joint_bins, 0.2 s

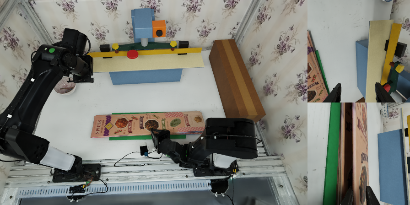R joints 76 95 10 54 36 -53, 166 -34 51, 74 54 -40, 48 -1 88, 16. L joints -17 88 95 -68 -7 -105, 348 220 276, 50 -1 -87, 87 0 50, 48. Camera -145 -25 840, 52 -2 -86, -4 -100 0

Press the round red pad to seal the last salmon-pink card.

119 121 132 114 114 133 53 128 128 128 128 128 128 137
